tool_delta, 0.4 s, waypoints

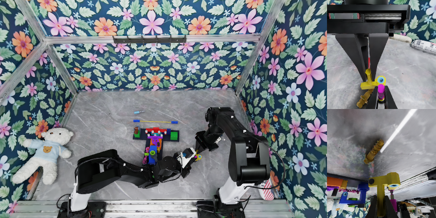R 156 777 354, -42 87 -25, 50 0 -86, 10. L 133 776 318, 84 24 49, 50 1 -87, 10. Camera 883, -1 78 62, 100 1 0

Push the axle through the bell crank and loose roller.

R500500500500500500490 L495500501500499500490
